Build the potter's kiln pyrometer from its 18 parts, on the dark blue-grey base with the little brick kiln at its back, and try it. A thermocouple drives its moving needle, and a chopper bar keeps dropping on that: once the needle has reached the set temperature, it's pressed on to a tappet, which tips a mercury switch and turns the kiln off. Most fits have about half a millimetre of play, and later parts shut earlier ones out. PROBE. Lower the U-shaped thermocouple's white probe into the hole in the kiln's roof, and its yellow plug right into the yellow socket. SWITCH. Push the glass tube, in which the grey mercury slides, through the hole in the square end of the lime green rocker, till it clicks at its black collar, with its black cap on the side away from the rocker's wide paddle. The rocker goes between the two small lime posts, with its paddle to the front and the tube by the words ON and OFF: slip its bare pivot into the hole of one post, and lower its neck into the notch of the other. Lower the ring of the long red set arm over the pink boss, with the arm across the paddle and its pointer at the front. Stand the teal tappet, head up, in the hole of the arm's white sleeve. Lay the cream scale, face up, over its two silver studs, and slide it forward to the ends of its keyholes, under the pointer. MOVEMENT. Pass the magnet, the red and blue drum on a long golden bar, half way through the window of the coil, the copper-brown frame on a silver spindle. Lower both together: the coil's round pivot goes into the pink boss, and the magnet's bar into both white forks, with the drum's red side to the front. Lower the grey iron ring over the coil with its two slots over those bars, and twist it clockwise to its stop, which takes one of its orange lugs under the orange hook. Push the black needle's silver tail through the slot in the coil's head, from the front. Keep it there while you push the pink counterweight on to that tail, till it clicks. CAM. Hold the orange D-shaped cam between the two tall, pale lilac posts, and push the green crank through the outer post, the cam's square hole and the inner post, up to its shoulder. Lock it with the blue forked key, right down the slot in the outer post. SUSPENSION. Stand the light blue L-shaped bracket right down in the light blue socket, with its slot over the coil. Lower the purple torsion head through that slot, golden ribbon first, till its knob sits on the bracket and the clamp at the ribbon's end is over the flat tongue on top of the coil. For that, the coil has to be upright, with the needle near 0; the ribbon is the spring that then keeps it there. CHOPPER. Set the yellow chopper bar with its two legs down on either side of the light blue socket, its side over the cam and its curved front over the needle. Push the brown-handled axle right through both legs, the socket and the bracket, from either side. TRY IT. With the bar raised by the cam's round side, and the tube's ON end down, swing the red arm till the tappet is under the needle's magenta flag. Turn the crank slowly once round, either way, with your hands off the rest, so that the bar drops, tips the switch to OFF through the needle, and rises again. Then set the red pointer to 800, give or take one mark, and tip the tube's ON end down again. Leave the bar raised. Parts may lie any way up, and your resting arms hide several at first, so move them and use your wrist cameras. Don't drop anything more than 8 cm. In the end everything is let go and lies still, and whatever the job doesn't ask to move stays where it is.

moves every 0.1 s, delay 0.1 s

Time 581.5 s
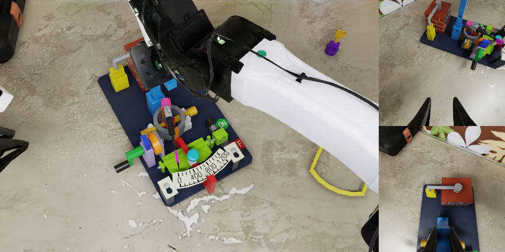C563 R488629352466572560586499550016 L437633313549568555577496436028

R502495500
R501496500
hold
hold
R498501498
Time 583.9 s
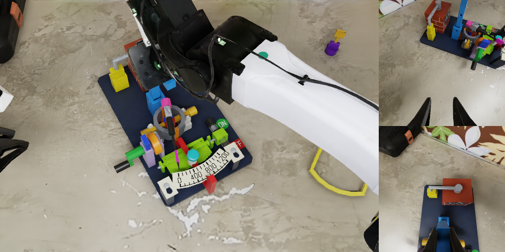C563 R488628351466571561586498551016 L437633313549568555577496436028

R501499503
R501499503
R501499503
R501499503
R501499502
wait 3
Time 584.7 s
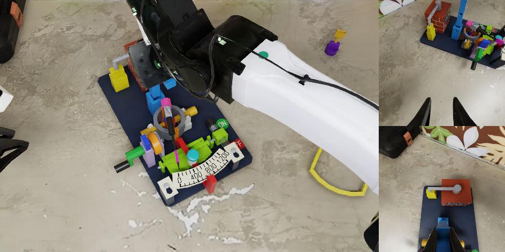C563 R488627352466571562587498550016 L437633313549568555577496436028

hold
R500503501500500500508
R500506501
R500508500
R500512499500499499500
R501516498
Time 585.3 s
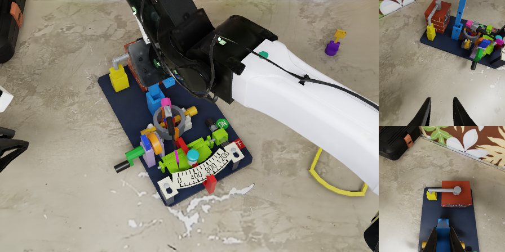C563 R488627352466570563587498549016 L437633313549568555577496436028

R502517497499498497500
R502515497498498497500
R502517495497498496500
R503521494497497496500
R503521494497497496500
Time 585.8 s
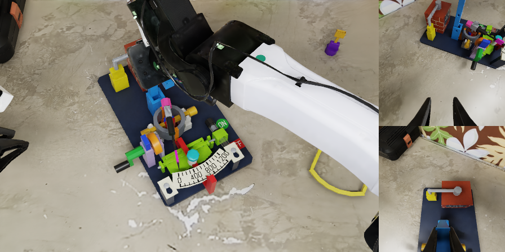C563 R488628353466569563587498549016 L437633313549568555577496436028

R503524494496497495500
R502527494496497495500
R502528494495497495500
R502531493495497495500
R502534492495497495500
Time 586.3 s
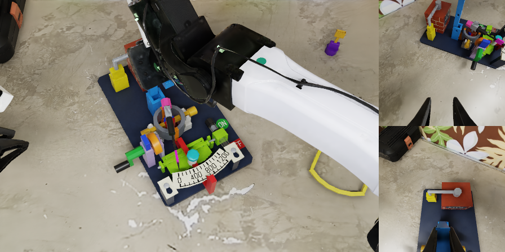C563 R487628353465568565587498550016 L437633313549568555577496436028

R503536492494497494500
R503538492493497494500
R503542491493497493500
R503544491492497493500
R503547490492496492500
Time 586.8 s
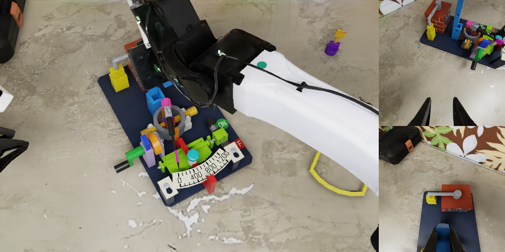C563 R487628354464565567587498549016 L437633313549568555577496436028

R504550489491496492500
R504553489490496491500
R505553488489497490500
R506556487488497490500
R506559486488497489500
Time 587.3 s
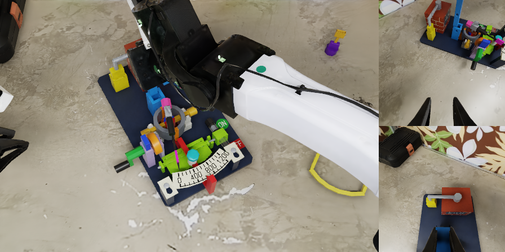C563 R487628354462562568587498550016 L437633313549568555577496436028

R506562486487496489500
R500500500500500500500
R500500500
hold
R500503499
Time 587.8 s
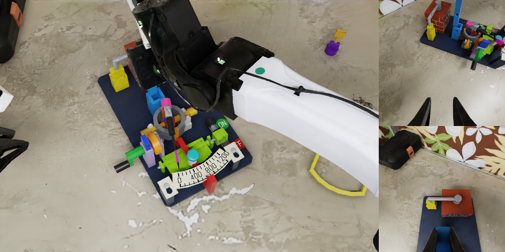C563 R486628355462561570587498549016 L437633313549568555577496436028

R500504499
R500504498
R500504499
R499504499
R499503499
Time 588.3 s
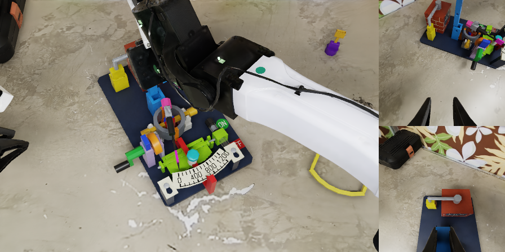C563 R486628355462561569587498549016 L437633313549568555577496436028

R499503499
R500503497501500500500
R502502495
R504502493503500500500
R505502490504501500500
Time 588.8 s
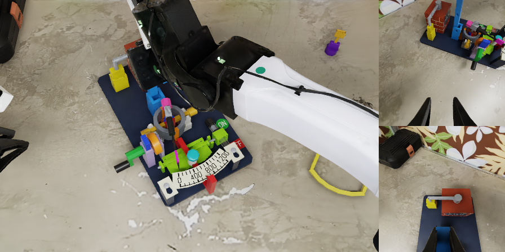C563 R486628355462562569587498550016 L437633313549568555577496436028

R506502490504501499500
R505502492
R504502494
R504502496
R504502496
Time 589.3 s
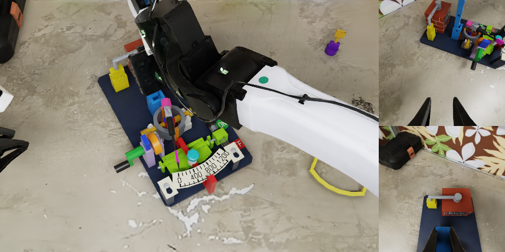C563 R487628353462559571587498549016 L437633313549568555577496436028

R504501496
R504502496
R504501496
R503501497
R502502499
hold
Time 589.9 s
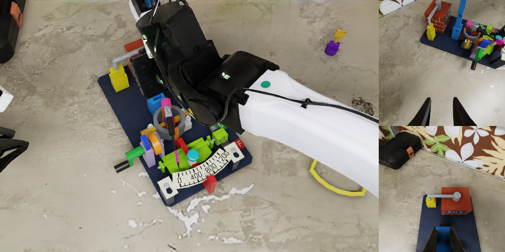C563 R488629352462559572587497548016 L437633313549568555577496436028

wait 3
R500496500
R501494500501501501500
R501494500
R501495500
R501495499
R501495500
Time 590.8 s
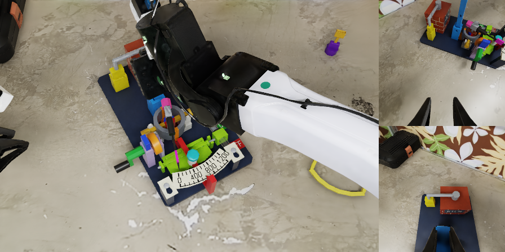C563 R488629352463559572588496548016 L437633313549568555577496436028

R500495500
R500496500
R500496500
R500497500
R500498500
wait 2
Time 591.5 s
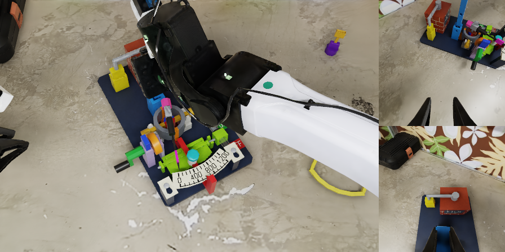C563 R488628352463558573588496548016 L437633313549568555577496436028

hold
R499502500
R499504501501500501500
R499507501
R499509501
R498508501
R499507501
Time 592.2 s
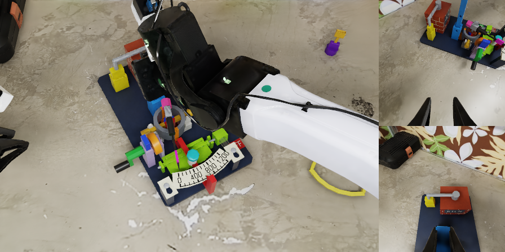C563 R488630352463558573588496548016 L437633313549568555577496436028

R499508501499500499500
R500509501
R500511500
R500514500498499498500
R500516500
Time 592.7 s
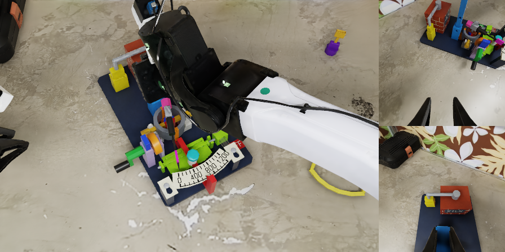C563 R488631352463557573588496548016 L437633313549568555577496436028

R500518500
R500519500498499498500
R499520500
R499521501
R499521501
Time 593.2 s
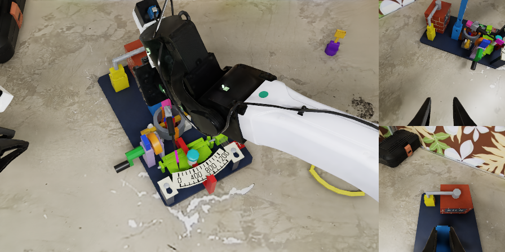C563 R488633352463557573588496548016 L437633313549568555577496436028

R499522501
R499523501
R499524501499499497500
R499526500498499497500
R499528500498499497500
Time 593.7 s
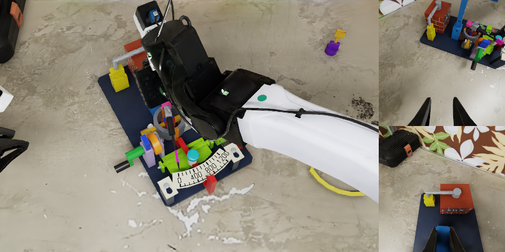C563 R488634352462556574588496548016 L437633313549568555577496436028

R499528500497499497500
R500531500497499496500
R500533499497499496500
R500533499497499496500
R500535499496499496500
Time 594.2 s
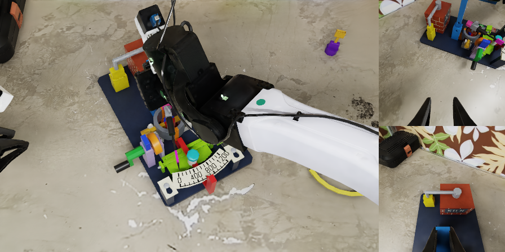C563 R488635352462555574588496548016 L437633313549568555577496436028

R500537499496499495500
R500540499495499495500
R500500500500500500500
hold
hold
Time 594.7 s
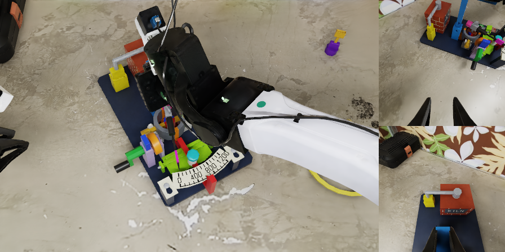C563 R488636352462554575588496548016 L437633313549568555577496436028

hold
R500505501497500500500
R501508501495499499500
R501509502494499499500
R502511501493499498500
R502514499493499498500
R502515499493499497500
R502518499494499497500
R502521499494499497500
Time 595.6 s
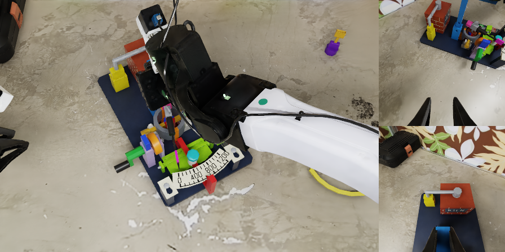C563 R489636352461555574588498548016 L437633313549568555577496436028

R502524499494499497500
R502527499494499497500
R501530499495500497500
R501530499495499497500
R502533499494499497500
R502535499494499497500
R502535499494499497500
R502538499494499496500
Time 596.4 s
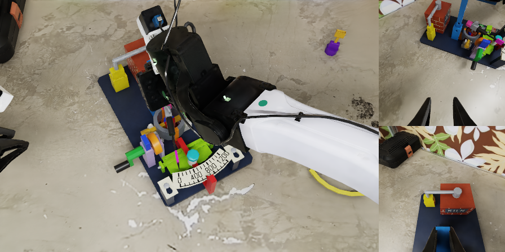C563 R489636352461555574588498548016 L437633313549568555577496436028

R502541498493499496500
R502543498493499496500
R502540497494499495500
R501538496494500495500
R501537496495500495500
